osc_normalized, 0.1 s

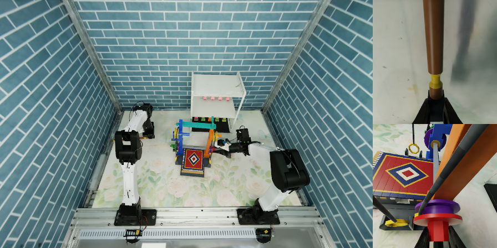R 337 -120 84, 19 85 -49, 97 -9 22, 24. L 454 284 56, 1 -1 -100, 99 12 0, 18. Camera -122 58 892, 63 -1 -78, -1 -100 0

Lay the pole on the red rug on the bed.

[0.000, 0.000, 0.000, 0.000, 0.000, 0.000, 1.00, -0.017, 0.018, 0.000, -0.001, -0.021, -0.109, 1.00]
